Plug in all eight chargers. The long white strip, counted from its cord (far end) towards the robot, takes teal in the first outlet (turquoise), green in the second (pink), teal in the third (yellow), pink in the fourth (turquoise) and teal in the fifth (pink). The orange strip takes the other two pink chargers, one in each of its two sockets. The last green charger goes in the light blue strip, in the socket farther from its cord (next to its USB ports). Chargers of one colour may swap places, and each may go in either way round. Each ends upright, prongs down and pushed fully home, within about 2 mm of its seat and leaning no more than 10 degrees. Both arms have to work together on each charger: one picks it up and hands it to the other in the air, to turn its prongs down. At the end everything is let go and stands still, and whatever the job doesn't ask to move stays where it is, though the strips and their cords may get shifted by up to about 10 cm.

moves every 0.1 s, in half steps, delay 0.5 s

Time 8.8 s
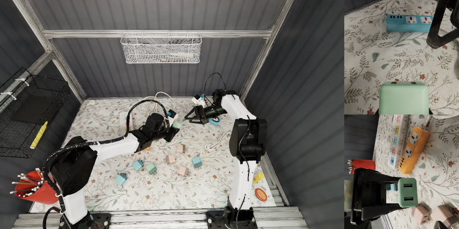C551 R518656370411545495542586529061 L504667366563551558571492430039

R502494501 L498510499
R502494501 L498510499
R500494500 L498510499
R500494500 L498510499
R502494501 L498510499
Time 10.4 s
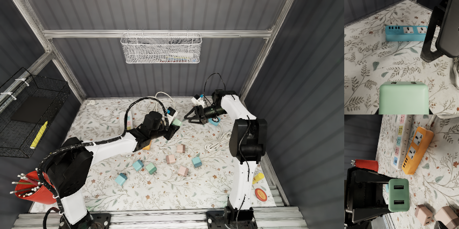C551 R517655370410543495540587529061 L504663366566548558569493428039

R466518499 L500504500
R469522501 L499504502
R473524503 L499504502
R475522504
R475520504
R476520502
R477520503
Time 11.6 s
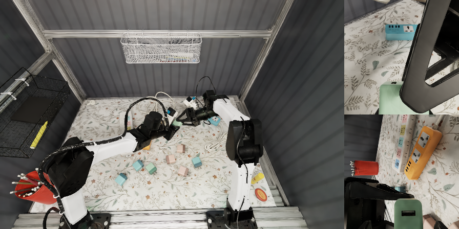C551 R507659369410543494540587528061 L504664366565548558569493428039

R502510501
R503510499
R503508499
R502506501
R502504501
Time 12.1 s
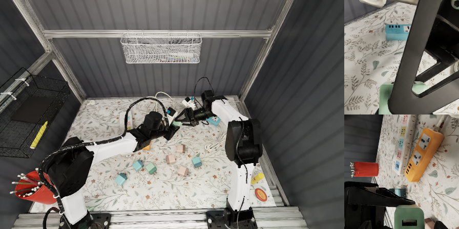C551 R505659369410543494539587528061 L504664366565548558569493428039

hold
hold
hold
R500500500500500500460
R500500500500500500460
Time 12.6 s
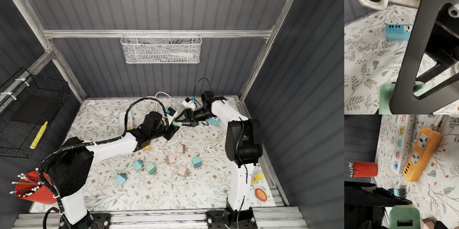C551 R505660369410543494540587528061 L504664366565548558569493428039

R500500500500500500467
R499498497499500502484
R499498497499500502485
R500498500499500502485
L501500498500500500521
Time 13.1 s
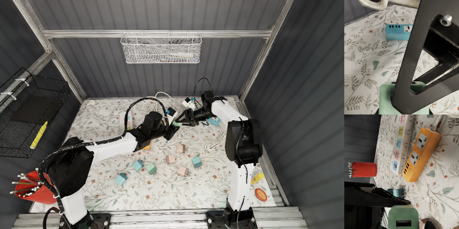C551 R505660369410544495541587528034 L504664366565548558569493428039

L501500498500500500521
L500500500500500500516
L501498498
L501498498
L501500498
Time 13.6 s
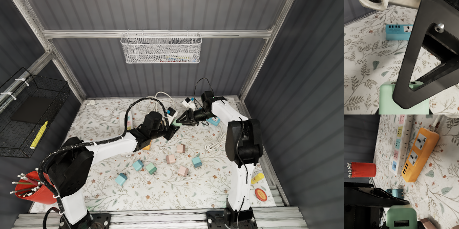C551 R505661369410544495541587529025 L504664366565548558569493428041

R508500507504498498490 L490492489498498499500
R515502514509498493490 L479486481
R538506534522496483490 L443474462497492494500
R556518551531494474490 L414448449495484488500
R582534569540494463490 L382430444494472478500
R597554576542494457490 L368424448491462472500
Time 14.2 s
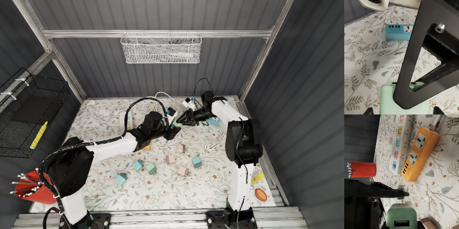C551 R505661369410544495541587528025 L504664366565548558569493428059

R602566574541492450490 L357440448486454469509
R602566574542490448490 L352456447482452468509
R601562576545490448490 L351468445478450471505
R603560577546490446490 L349476441475450471500
R605562581546490446490 L350482439472450472500
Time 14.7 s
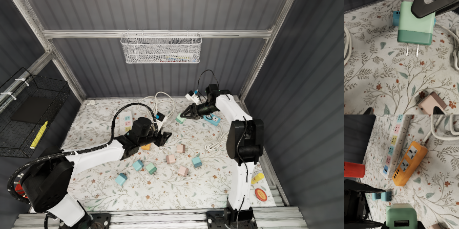C551 R513656377415552502547576544025 L489663357562551560574487434059

R609560587548490447490 L348490436470450473500
R604560587547490449490 L350500432467452473500
R602562583545492452490 L351508426463456471500
R587562570538494460490 L365516425462462473500
R573564557531494467490 L381520423462466473500
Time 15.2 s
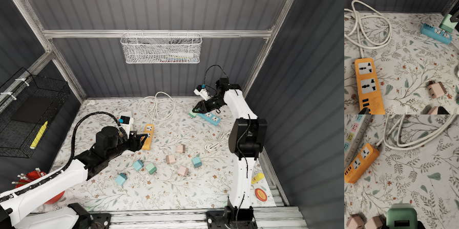C551 R530661390431570518562545564025 L459653346550545574586467461067

R552566538519496476490 L423524434468480476500
R537560524510498483490 L455516446473490479500
R524548519507500488490 L491506464483502485500
R518540517503500490490 L509496477490506489500
R517532515502502492490 L515486486499508495500
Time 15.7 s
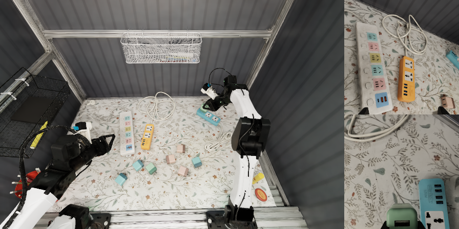C551 R546666402447577535566511575025 L425647337528546584586450499067

R517526515502502492490 L512480491502508497500
R517528515502502492490 L510478494504506498500
R517528515501502494490 L510478494504506498500
R514528511500502496490 L506480497
R512526507 L504488498
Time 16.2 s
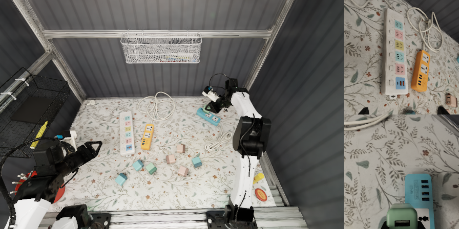C551 R550671404451578538564504576025 L415651330524555580581443515067

R505518503
R500510500
hold
hold
hold
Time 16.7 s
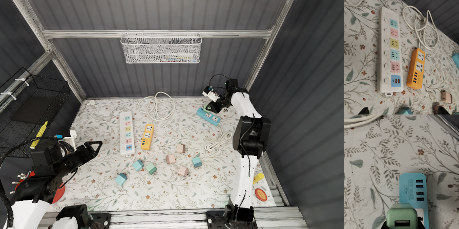C551 R552672406452579539565501576025 L417649329527554580580442512067

R497500498
hold
hold
hold
R504502498
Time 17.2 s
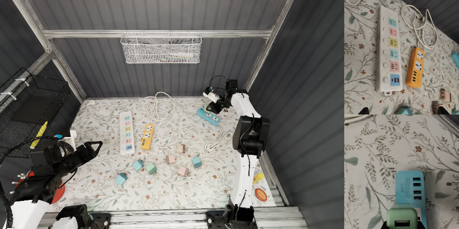C551 R552674406453579539565501576025 L417649329528554579580442512067

R508506495
R509506496
R512510495
R513508498
R510512499
R506510501
R503506502
R502504501
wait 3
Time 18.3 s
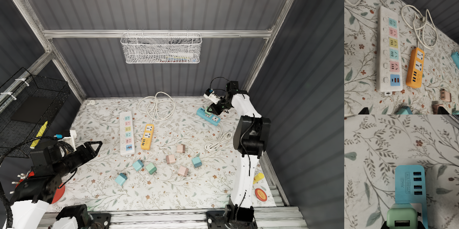C551 R554676405454580539565501576025 L417649329527554580580442512067

hold
hold
hold
hold
hold
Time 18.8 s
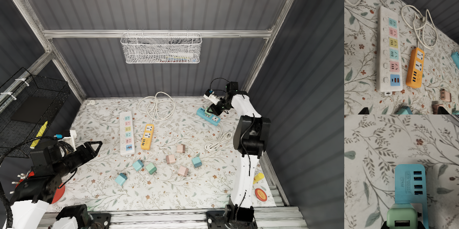C551 R554677405454580539565501576025 L417649329527554580580442512067

hold
hold
hold
hold
R502502501
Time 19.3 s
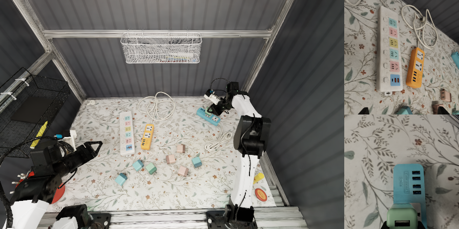C551 R555677405453579539565501576025 L417649329527554579580442512067

R502506501
R502508501
R502512501
R502512501
R502512501
R502512501
R502512501
R502514501
R502514501
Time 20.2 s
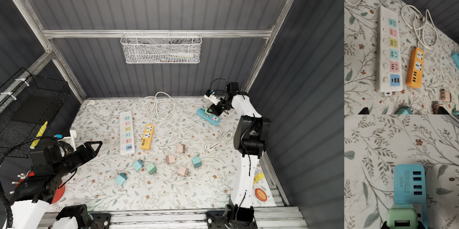C551 R554678405453579539565501576025 L417649329527554580580442512067

R503520499
R501528498
R500534496497500498490
R500536496
R501544491495502497490
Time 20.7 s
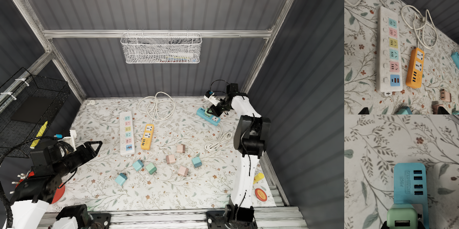C551 R554679405453579539565501576025 L417649329527554580580442512067

R502554489491502495490
R505564484488504493490
R508572482487504490490
R509582480486506489490
R509584477483506490490
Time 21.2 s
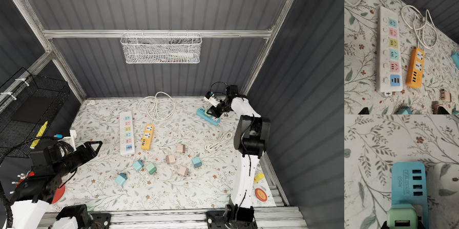C551 R554682406451577541565501576025 L417649329527554580580442512067

R509590477481506489490
R509594477479506488490
R509582477479506488490
R509572480479506488490
R508538486482504487490
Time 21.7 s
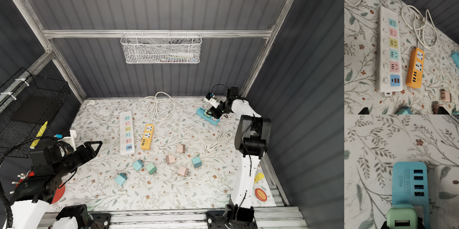C551 R554683406449575543564500577025 L417649329527554580580442512067

R509504493486504489490
R509504493486504489490
R510506492487504490490
R507508492491502492490
R505506496492502493490
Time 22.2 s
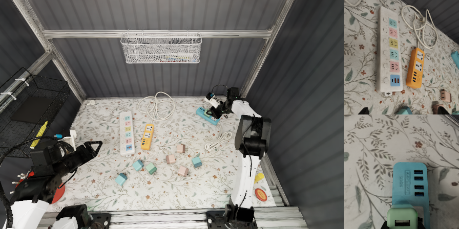C551 R554683406449574544564499577026 L417649329527554580580442512067

R505506496492502493490
R504506498494502494490
R505506499494502494490
R503506499
R501506498
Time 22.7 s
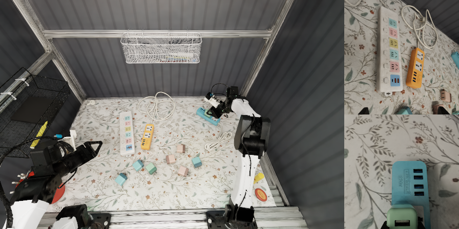C551 R555683406451577541565501576026 L417649329527554580580442512067

R501506498
R501506498
R501506498
R501506498
R501504498
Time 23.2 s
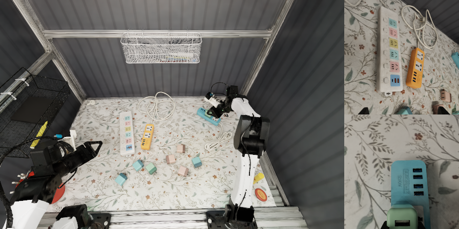C551 R555683406453579540565501576026 L417649329527554580580442512067

R501504498
R501504498500500500520 L494500499500500500477
R501504498500500500520 L487500499500500500477
R501494498500500500538 L482500499500500500487
R497478498501500503524 L488500497
R498450496502498504513 L491500495500508500500
R498424499504498505500 L494500494500508500500
R495404497507496504500 L501502494498510499500
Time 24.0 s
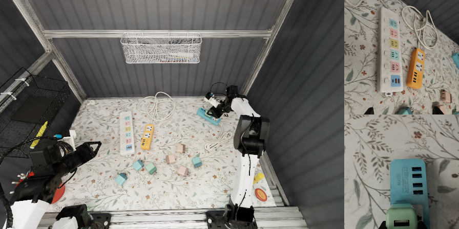C551 R556684406454580540566500575036 L416649329526554580580442513051

R486396492510492503500 L510504492498510499500
R459414464510480503500 L514504492497510498500
R431422443511468504500 L514504492498508496500
R393430421516454505500 L511504493498506496500
R366436409519444507500 L511504493497506498500
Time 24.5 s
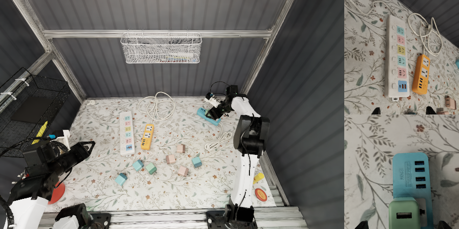C551 R556682404455582537566503575067 L410648330523553581580442515045

R354446402521438508500 L509504493
R355450407524436510500 L506502494
R361452413526436511500 L504500498
R363452414525438513500
R363454414525438513500
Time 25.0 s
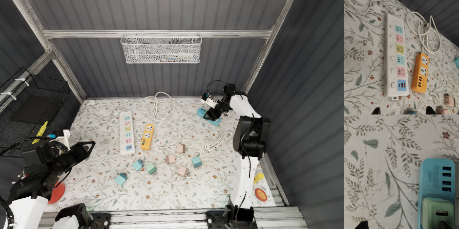C551 R547678395452583528555504583067 L411648329525553581580442513045

R361456409522438513500
R362458407521438515500
R363460405519440516500
R365460406517440515500
R366460405517440515500
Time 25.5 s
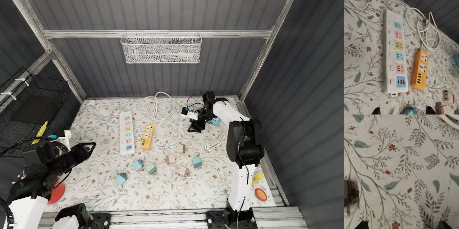C551 R520679374445583508518502598067 L412649329527554580580442513045

R367462403514442515500
R366466405512442514500
R366470409511442513500
R367482407507442511500
R372494401503444506500
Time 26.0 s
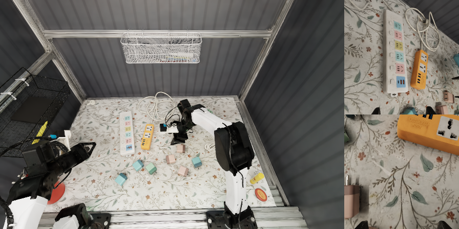C551 R493681354446583490477497597067 L412649329527554580580442512045

R376498399500444504500
R387494405501446503500
R395492410501450503500
R428488429499462502500
R455488446497472501500
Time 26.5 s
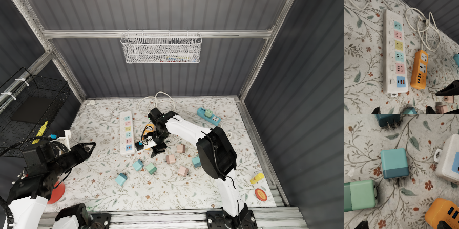C551 R466679335450583475441489580067 L412649329527554580580442513045

R486486469496484500500
R501484487496492500500
R505482496
R501482498
R498482499
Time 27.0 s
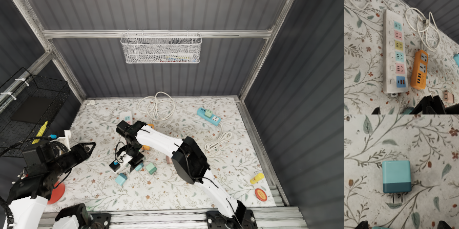C551 R442682317460584462418486555067 L412649329527554580580442513045

R498484499
R498486499
R498488499
R498490499
R497492498
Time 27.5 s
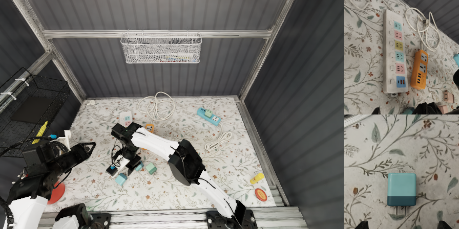C551 R441682314464584460415488550067 L412649329527554580580442513045

R497494498
R498496496
R498496499
hold
hold
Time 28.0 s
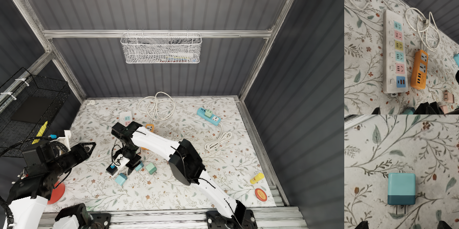C551 R441681314464584459415488550067 L412649329527554580580442513045

R490516489499502497492
R480532479499504495492
R478548475498506492495
R478560475498506492500
R482566475497504489500
R490552485498504492500
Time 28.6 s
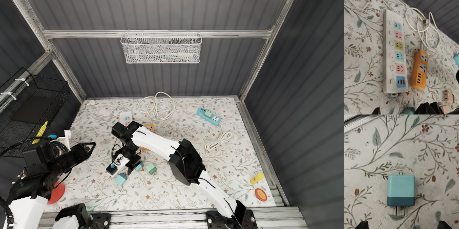C551 R441680314463583458415488551066 L412649329527554580580442513045

R492546493500504493500
R495540497500504496500
R498542496500504496500
R500546493501504494500
R500540493501502494500
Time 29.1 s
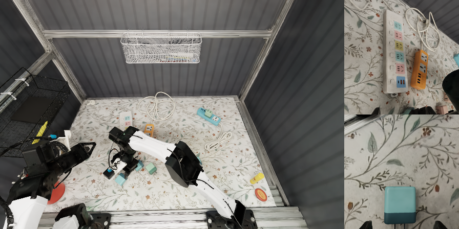C551 R437686310464583457415490552060 L412649329527554580580442513045

R497536494
R497536494
R500542493501502494500
R501540494501502494500
R502536492500502493500
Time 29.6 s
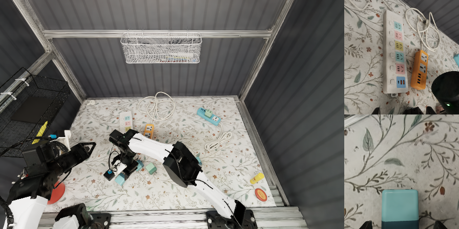C551 R437690310464583457416491553060 L412649329527554580580442513045

R501530494501502494500
R503526495501502494500
R504526493501502494500
R504526493500502493500
R503522495501502494500
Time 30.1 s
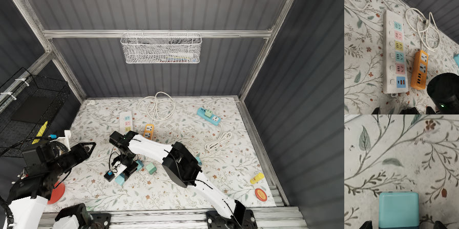C551 R436692310463583457416490553060 L412649329527554580580442513045

R501514498
R502508501
hold
hold
hold
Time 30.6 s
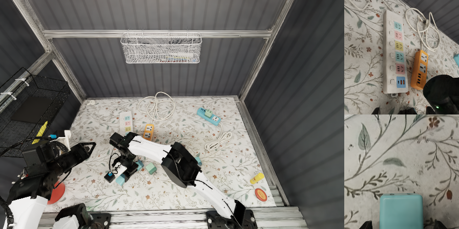C551 R436694309464583457416491553060 L412649329527554580580442513045

hold
hold
R502498501500500500466 L500500500500500500517
R500498500500500500466 L500500500500500500517
R500498500500500500482 L500500500500500500510
